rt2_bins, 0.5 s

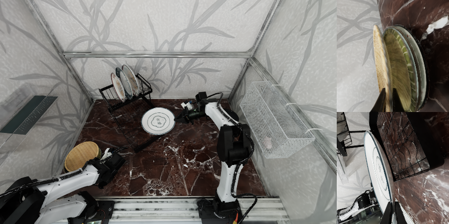R 413 -108 169, 2 87 -49, -5 -49 -87, 5. L 203 352 73, 50 76 -42, -20 -37 -91, 8. Camera -49 -60 795, 64 0 -77, 0 -100 0

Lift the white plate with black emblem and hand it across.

0 128 128 128 127 128 128 255 122 119 136 101 146 128 190
